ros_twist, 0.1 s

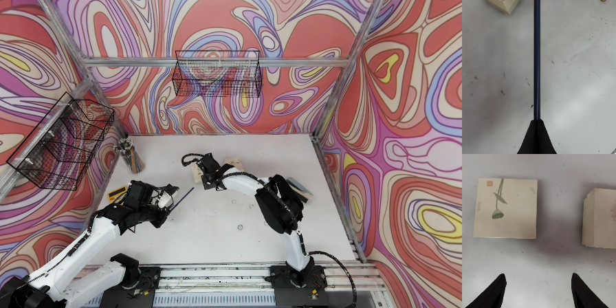R 386 17 75, 52 15 -84, 32 -95 3, 69. L 215 193 107, 40 -33 -86, -64 -77 0, 5. Camera -120 -60 878, 63 0 -77, -1 -100 0

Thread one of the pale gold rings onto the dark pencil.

right_twist: {linear: {x: -0.170, y: -0.236, z: -0.036}, angular: {x: -0.10, y: 0.19, z: 0.12}}
right_gripper: {position: 0.056}
left_twist: {linear: {x: 0.157, y: -0.110, z: 0.011}, angular: {x: 0.03, y: 0.17, z: -0.81}}
left_gripper: {position: 0.000}
